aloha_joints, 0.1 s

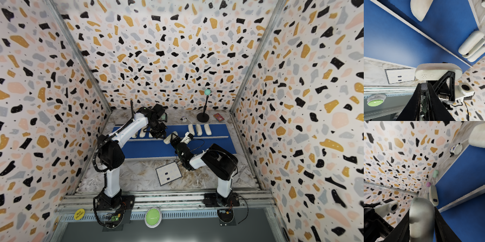R joints 48 106 37 60 27 73, 366 -24 138, 94 33 -12, 2 -38 -92, 36. L joints -31 116 112 -76 18 -66, 333 41 173, -2 -36 -93, 55 -79 29, 11. Camera -139 -40 873, 66 -4 -75, -3 -100 3
[-0.546, 2.028, 1.959, -1.333, 0.314, -1.155, 0.12, 0.830, 1.852, 0.654, 1.041, 0.472, 1.268, 0.38]

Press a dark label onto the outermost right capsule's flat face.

[-0.548, 2.035, 1.934, -1.309, 0.311, -1.156, 0.06, 0.830, 1.852, 0.654, 1.039, 0.472, 1.268, 0.21]
